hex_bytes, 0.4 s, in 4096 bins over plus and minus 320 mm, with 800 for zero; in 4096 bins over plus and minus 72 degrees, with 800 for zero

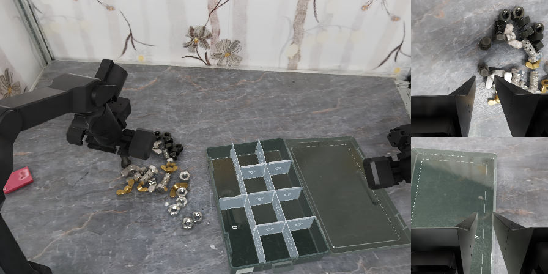R 397 634 431, -21 87 45, 97 11 23, 22. L -199 633 490, 6 97 23, 97 0 -25, 27. Camera 701, 0 76 64, 100 0 0

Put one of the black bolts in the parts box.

7FC8587FC7EB829869BC6800800800800800800AEB
